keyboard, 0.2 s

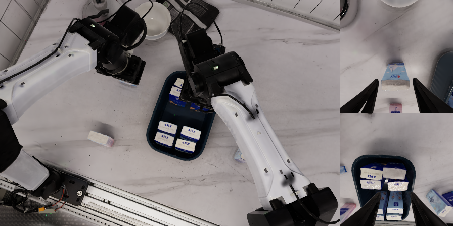R 85 635 183, 3 99 13, 95 1 -30, 59. L -126 676 269, 4 99 14, 95 1 -32, 70. Camera 751, 0 98 22, 100 0 0

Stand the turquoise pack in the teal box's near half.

R> d13 r1 s16 q8 L> f2
